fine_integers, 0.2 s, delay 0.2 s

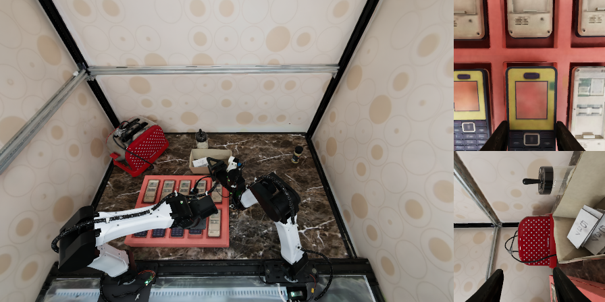R 422 14 138, 77 64 0, 0 0 -100, 55. L 171 63 88, 31 -3 -95, -2 -100 2, 48. Camera -129 -55 885, 64 -1 -77, -1 -100 0
42249,1419,13795,-14613,6881,-6830,5548,17143,6280,8753,30794,-315,4916,4830

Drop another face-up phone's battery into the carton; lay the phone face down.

42241,1427,13792,-14612,6885,-6826,5600,20835,7039,12987,30677,-2233,4762,3674
